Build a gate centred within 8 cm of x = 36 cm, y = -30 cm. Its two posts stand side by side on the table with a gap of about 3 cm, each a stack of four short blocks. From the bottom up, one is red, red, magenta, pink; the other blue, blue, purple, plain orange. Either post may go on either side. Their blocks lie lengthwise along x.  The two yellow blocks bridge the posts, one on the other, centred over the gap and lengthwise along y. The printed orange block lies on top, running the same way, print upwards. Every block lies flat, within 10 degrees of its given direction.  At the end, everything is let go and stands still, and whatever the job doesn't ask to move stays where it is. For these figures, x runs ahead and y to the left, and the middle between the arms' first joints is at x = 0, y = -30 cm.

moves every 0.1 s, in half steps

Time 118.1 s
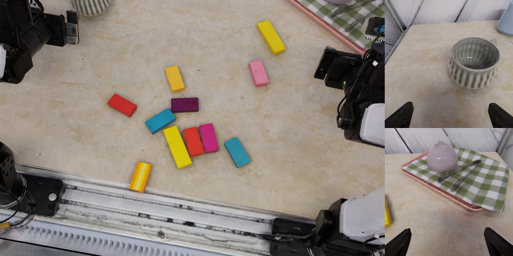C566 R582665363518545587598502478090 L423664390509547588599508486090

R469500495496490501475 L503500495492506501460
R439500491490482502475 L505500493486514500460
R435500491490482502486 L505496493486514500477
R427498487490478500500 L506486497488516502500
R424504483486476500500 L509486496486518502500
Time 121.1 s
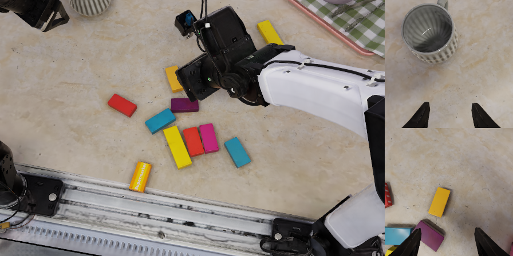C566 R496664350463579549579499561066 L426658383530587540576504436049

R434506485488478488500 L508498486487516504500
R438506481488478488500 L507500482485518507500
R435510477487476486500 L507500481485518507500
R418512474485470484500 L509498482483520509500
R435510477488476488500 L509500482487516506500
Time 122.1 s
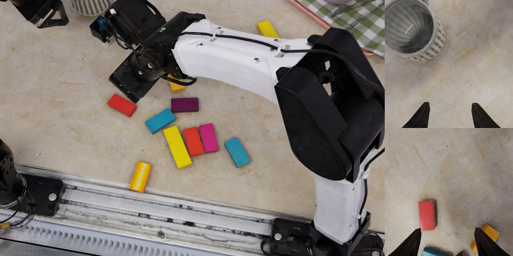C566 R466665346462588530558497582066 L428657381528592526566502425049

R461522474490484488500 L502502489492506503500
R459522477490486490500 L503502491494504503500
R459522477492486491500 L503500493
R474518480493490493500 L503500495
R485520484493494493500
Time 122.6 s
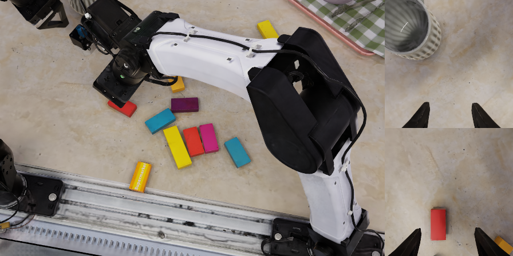C566 R459667344464590525552497585066 L428658380527593524564501423049

R490522488493496493500
R490524490493496495500
R488526488495496495500
R490522488495496497500
R492520489495496497500
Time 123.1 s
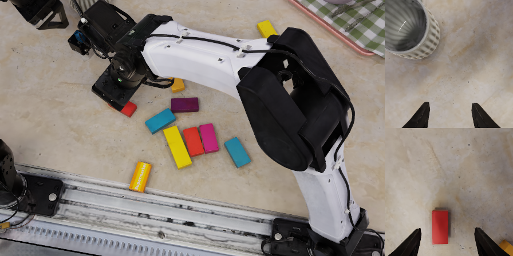C566 R458670343466591523552498586066 L428658379527593523564500423049

R493522493495498497500
R493520493495498497500
R493516495
R491510495
R491504495
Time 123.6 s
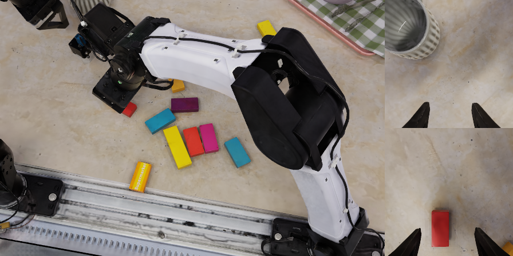C566 R458672343467592522552498586066 L428658379527593523564500423049

R491504495
R493506495
R495506493
R499506492
R501504494
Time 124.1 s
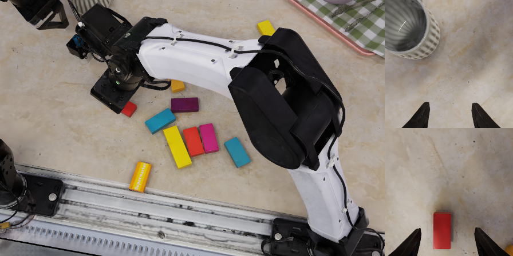C566 R457673343467592522551498586066 L428658379527593523564500423049

hold
hold
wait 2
R501514496498500498500
R503526491497500496500
R504534489495502495500
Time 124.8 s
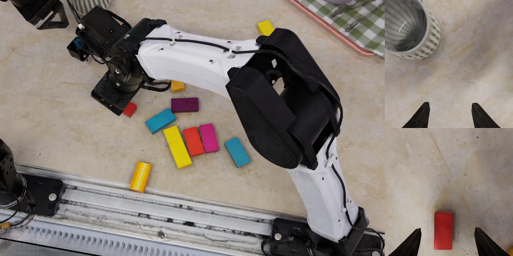C566 R458675342468592520551499586066 L428658379527593523564500423049

R506534487
R506532489
R508528488497502496500
R506526491
R507528493
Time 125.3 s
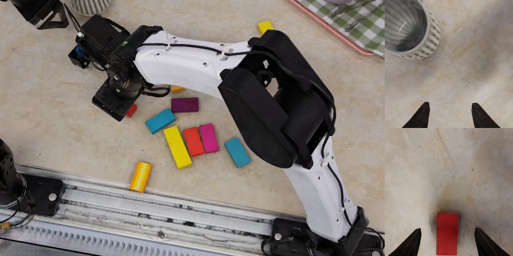C566 R458678340469593518550500586065 L428658379527593523564501423049

R507530495497502496500
R508530497
R508524497
R506516497
R506510497
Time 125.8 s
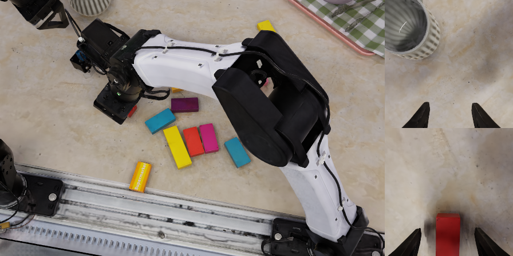C566 R458681340470594517550500586065 L428658379527593523564501423049

R506508497
R506508497
R506508497
R504504499
hold
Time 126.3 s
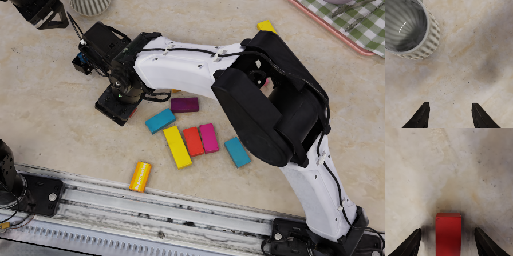C566 R459683339471594517551500586065 L428658379527593523564501423049

hold
hold
hold
R502498500500500498460
R500498500500500498460
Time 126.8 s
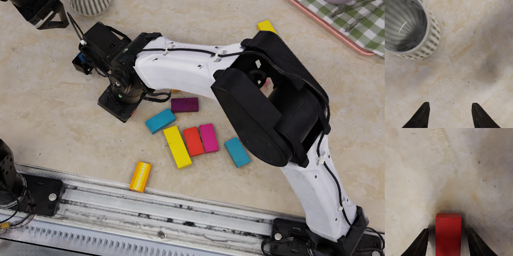C566 R458683339471594517551500586038 L428658379527593523564501423049

R500498500500500498470
R500496500500500500489
R500498500500500500490
R500498500500500500490
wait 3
R500482500502500502490
R500466500505500505490
R500436500508500509490
R498406500511500514490
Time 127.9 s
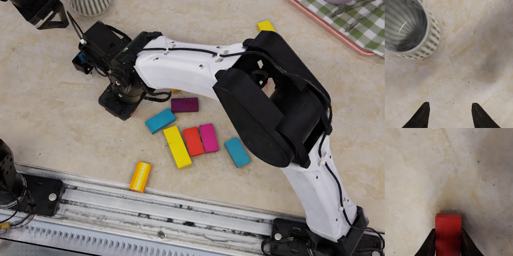C566 R459680339470594518551500586027 L428658379527593523564501423049

R496392503513500518490
R518406519511516514490
R544432533506532509490
R569464545500546502490
R587480556500552500490
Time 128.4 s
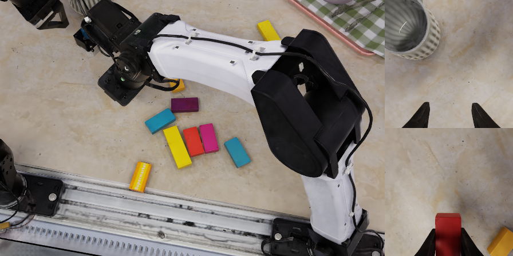C566 R462667343467591525561501579027 L428658379527593523564501423049

R567484547502540500490
R565482547504540501490
R564478550505544503490
R551478538505534503490
R559478544505540503490 L519502480500502498500
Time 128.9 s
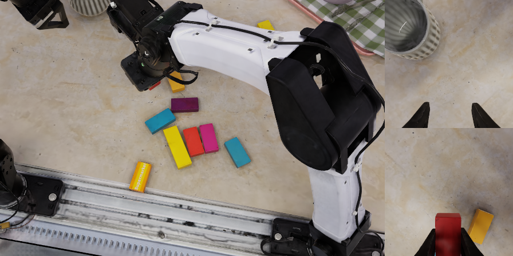C566 R474668350475592530578501562028 L428658379527593523564501423049

R570482552505544503490 L539502458
R556482541505536503490 L535502459
R556484539505534503490 L538500449502500498500
R551484536505532503490 L540498448
R556484539505536503490 L547504435504498497500
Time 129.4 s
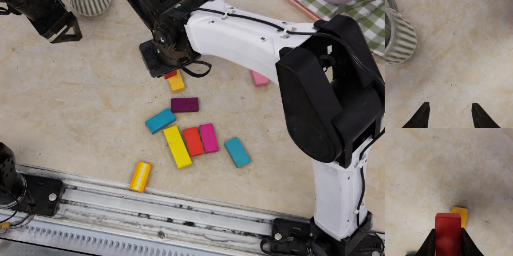C566 R483668357481592534589501546028 L436659372529593522561500421049

R560486540505538503490 L557506431
R567488545504540501490 L554506436503496495500
R565490545504540501490 L550508440503494495500
R563494544504538501490 L550510440503494495500
R561496544504538501490 L550512440503494495500
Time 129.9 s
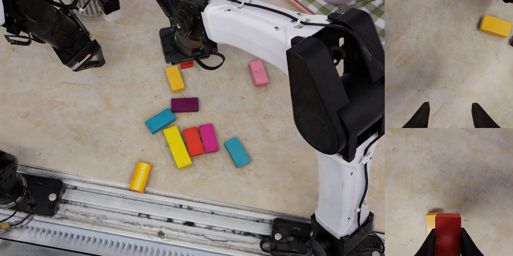C566 R494668364489592536597503523028 L450661356532592521556499417049

R559498546504538499490 L551514442503492495500
R559502548504540499490 L551514444503492495500
R557508549502540500490 L551516444503492495500
R559514548502540500490 L549516446503490495500
R561520546500538498490 L549518446503490495500
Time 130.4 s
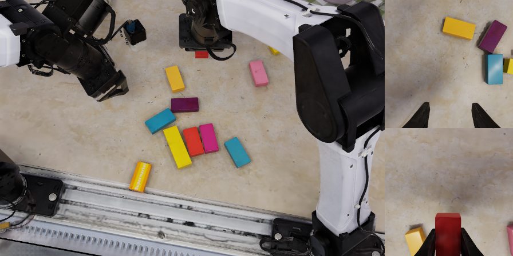C566 R504669371496593537600504500028 L463664342534592520553499415049

R559522544502536498490 L550520448503490495500
R557524545502534498490 L550522448505490495500
R543532535501524496490 L545524455505488495500
R529534527501516496490 L536526465505488495500
R520534519499508496490 L528526477503488495500
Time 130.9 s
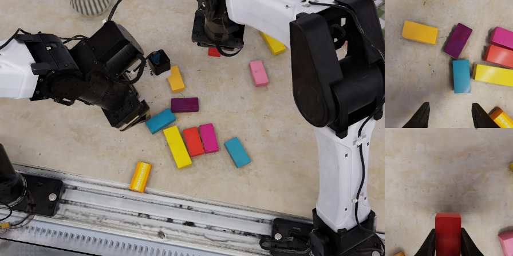C566 R512675376502594535599503485028 L473667330537591520551498414049

R513526518501506496490 L518524487504488497500
R509520519 L511526494504488497500
R507514519504502497490 L506528497502490500500
R508510521506502497490 L502530500502492502500
R507508519506502497490 L500524500502494502500
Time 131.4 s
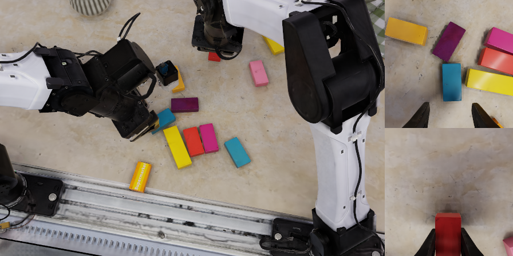C566 R512679375504595532599501484028 L477672327537591521554497416049

R507512519 L496522503502494502500
R507516519504502497490 L495522505501494504500
R507518517 L493522505501494506500
R509514517 L491524504499496506500
R507506517 L492520503501496504500
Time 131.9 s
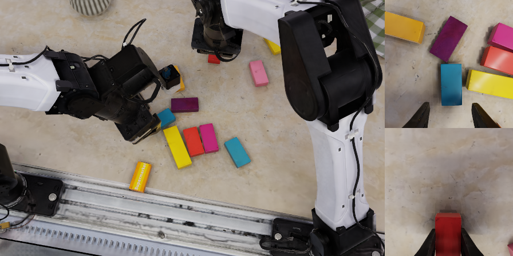C566 R512682375504595531599501484028 L477675327535592520555498416049

R507500519506502497490 L493514505
R507500519506502497490 L492512503
R507500517506502497490 L491510504
R508502513 L490510502
R508502509 L488510502
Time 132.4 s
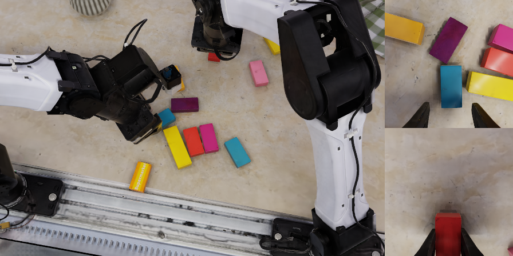C566 R512682377505594533599500484028 L477675327535591520555498416049

R505502507 L488510502
R503500504 L490508502
L494506503
L499502504
hold
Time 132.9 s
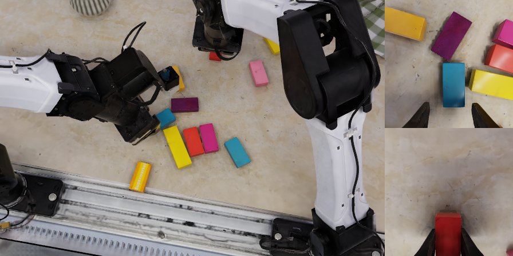C566 R513682377506594533599500483028 L476676327534592521556499417049

hold
hold
hold
R500500500500500500526 L502500500
R500500500500500500526 L504500499498500502500
R500486500502500502518 L504506499
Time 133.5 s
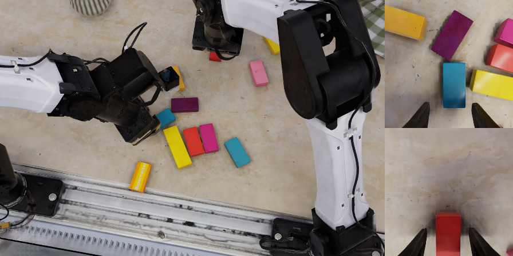C566 R513682378506594533599500483052 L476677327533592521556499417049

R500474500505500503500 L502510502497500505500
R500444500509500506500 L505510503499500504500
R498414500516500509500 L507508503499500504500
R498394500520500511500 L509504505
R502402467516490509513 L511498506500500500500
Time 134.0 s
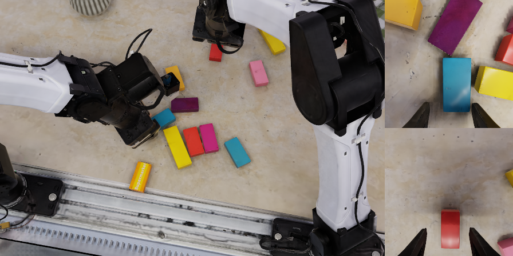C566 R512672379503592540598504483054 L475681327528594519556500417049

R508430433509482505513 L513496506
R509460415502478500508 L513496506
R505476412500474500500 L513494506500500498500
R497482413502470502500 L513494506
R493486404503466504500 L511494506
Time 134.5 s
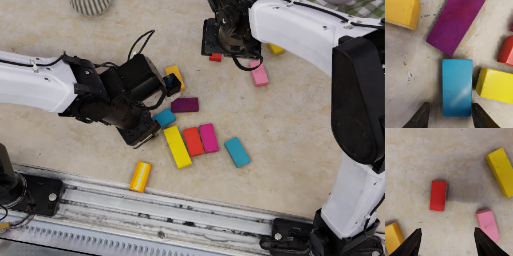C566 R517666364500591541600502494065 L475682327528594519556500417049

R489484429503472506500 L511492504
R490486431503474508500 L511492504
R489490427503472508500 L511492502
R493498406503468506500 L511492504
R491494424503474506500 L509494503
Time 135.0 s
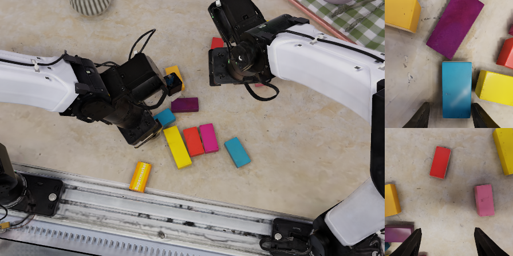C566 R519666349495591541600502509065 L476682327528594519556500417049

R489496427503474506500 L506494501
R491500424503472506500
R495508405501468504500
R495504424499474506500
R495504426501474506500
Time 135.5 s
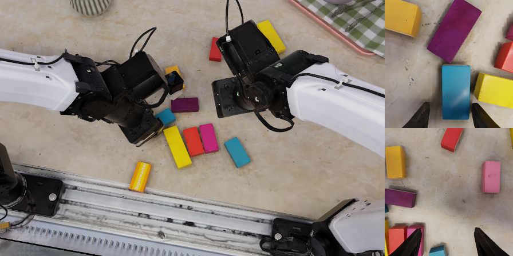C566 R520666335489590541597501523065 L477681328529594519556500417049

R496512419499472506500
R499520401499470504500
R496514421499474504500
R496516434499478504500
R497520440497480505500
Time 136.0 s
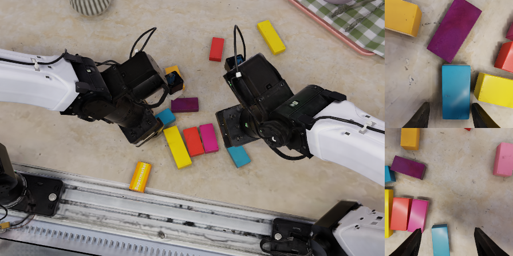C566 R520668324483590541593501535065 L476681328529594519556500417049

R499526435494480503500
R496522442497482505500
R495516458497486505500
R496520468494490503500
R496524476494494503500
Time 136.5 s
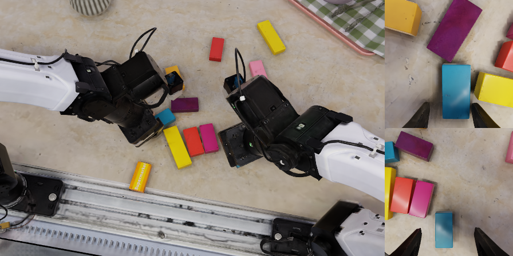C566 R521671316481590539591501542065 L476681327528594519556500417049

R496528476494494503500
R496530476494494501500
R494524479494496501500
R493522483494496501500
R495524485492498501500
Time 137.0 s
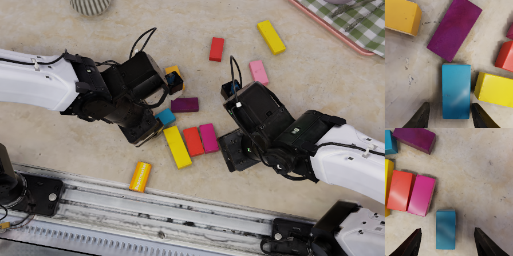C566 R521674314482591537590500544065 L476681327528594519556500417049

R498524486492498501500
R500520486494498501500
R498514486
R500512486
R499512484
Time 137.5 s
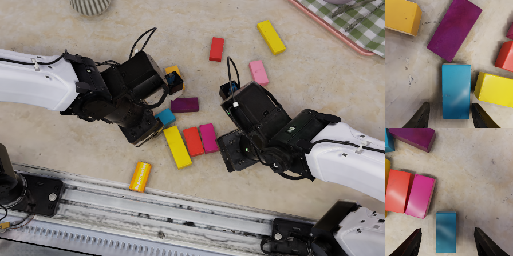C566 R521675315482591537590500544065 L476681327528594519556500417049

R499512484
R500510486
R496504491
R495500495
R496496499
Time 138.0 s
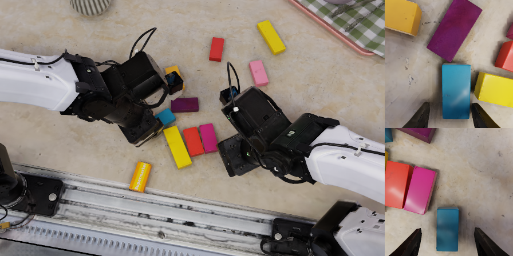C566 R521677313482592534589501545065 L476681327528594519556500417049

R498496500
hold
hold
hold
hold
R502508500498502498500 L500500500500500502469
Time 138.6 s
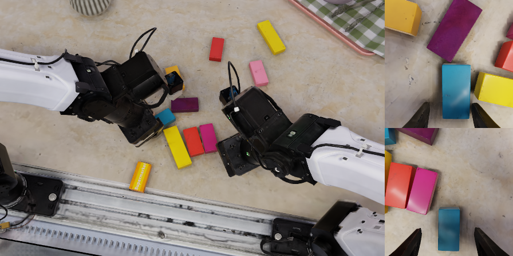C566 R520677313481592535589502545065 L476681327528594519556500417049

R502516500495502497500 L500500500500500502469
R502524500493502495500 L500500502500500502483
R502528500493502493500 L500502500500500500490
R502524500493502495500 L500486500503500495490
R502520500495500497500 L500470500505500491490
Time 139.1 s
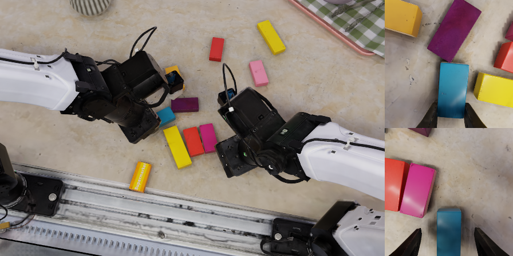C566 R520680312483593532590501544065 L477680328529594519556500417029

R500516502 L500444500509500482490
R502514500497500496500 L498426498512500477490
R502510500 L506436521508486486490
R502508500 L512456545500472498490
R502506502 L515480548497470507490
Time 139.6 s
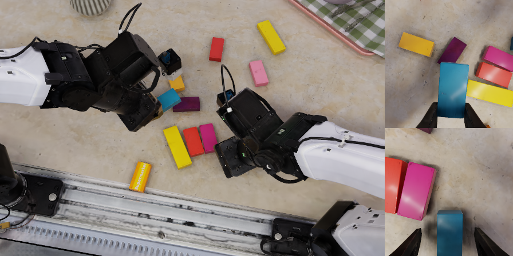C566 R520681312483594531590501544065 L480667330540588526559497419029

R504506501 L518492564497464507490
R502504502 L515502571495460507490
L513508571495462507490
L518508578497460507490
L520508578497458507490
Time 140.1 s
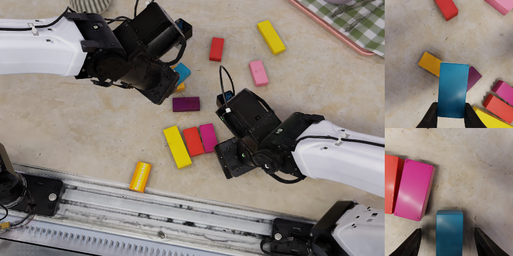C566 R521682312485594530590501544065 L487665344531590531576496435029

L519508574497460507490
L518514576497458505490
L516518578495456505490
L513520571495460507490
L513524575495460507490
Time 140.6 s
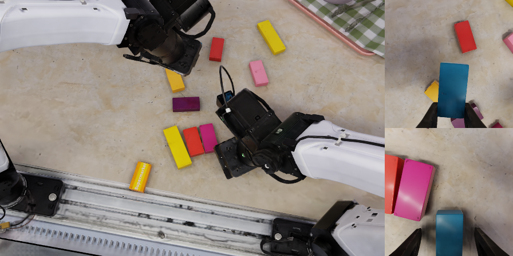C566 R521682312485594530590501544065 L494665358523591535589494455029

L511528575495458507490
L510528569495460507490
L505542560495464509490
L496548545494470509490
L495552540494476509490
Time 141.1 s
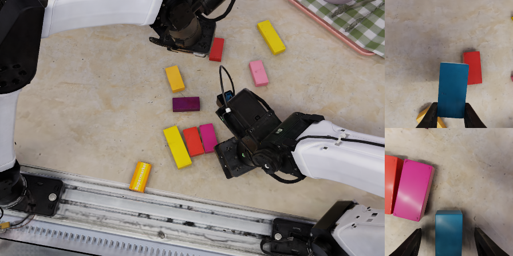C566 R521682312485594530590500544065 L500669369517592536596493473029

L489544530495480509490
L485542521498486511490
L484538513498492511490
L486538511498494511490
L485540509498496511490
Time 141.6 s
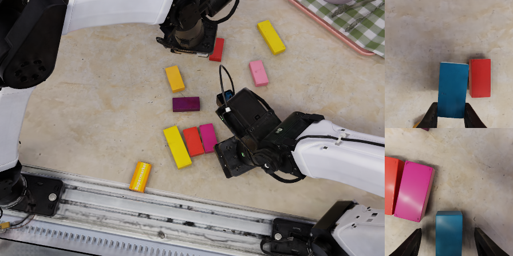C566 R520682313485594530590500544065 L500675372512593534598495479029

L485532509500496510490
L485532509500496510490
L486532511500496510490
L485536509498496511490
L485534509498498511490
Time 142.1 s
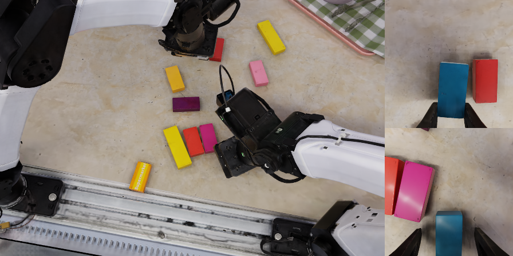C566 R520682313485594530590500544065 L500678372510594533598496480029

L485528509499498508490
L485522509499498508490
L485518509501498508490
L485518509501498508490
L485518509501498508490
L487518508501498506490
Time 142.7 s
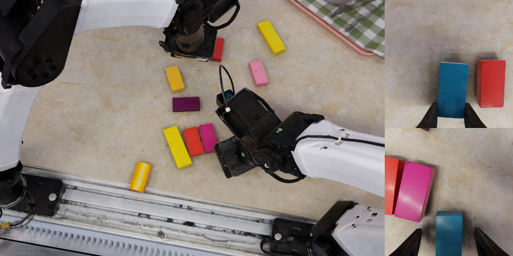C566 R520682313485594530590500544065 L499679372509594532598498480029

L491512506
L494504503
hold
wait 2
L496502499500496500490
L488502502500492500490
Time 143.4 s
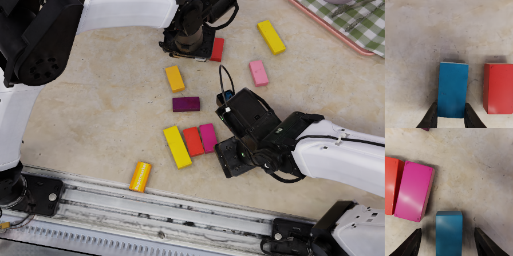C566 R520682313485594530590500544065 L498681373506594533598500482029

L488502500500490500490
L490502500500492500490
L494500499500494500490
L496500499
L496500499
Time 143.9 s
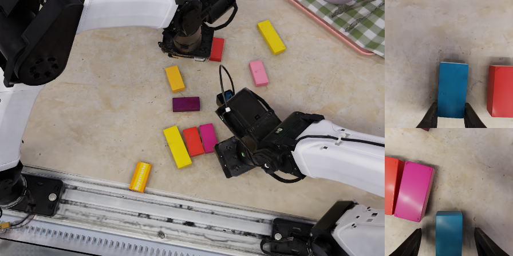C566 R520682313485594530590500544065 L497681374505594534599500484029

L496500499
L495500497
L498498498
hold
L500496500
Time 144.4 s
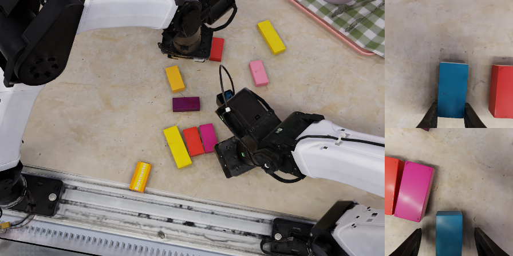C566 R520682313485594530590500544065 L497681373505594533599500485029

L500496500
L500496500
hold
hold
hold
hold
L500496500
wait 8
L500498500500500500525
L500496500500500498525
L500496500500500498518
L502496502
